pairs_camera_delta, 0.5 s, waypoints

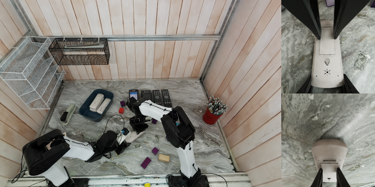R -24 231 922, -16 73 66, 64 59 -50, 24. L -85 284 908, 61 2 79, 63 60 -50, 48. Camera 891, -1 -64 -77

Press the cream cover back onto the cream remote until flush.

R: position x=+2 y=+4 z=+1 rotation rx=-0.5 ry=+0.3 rz=-0.3 grip=+15 | L: position x=+0 y=+0 z=+0 rotation rx=-0.1 ry=+0.1 rz=-0.1 grip=-7
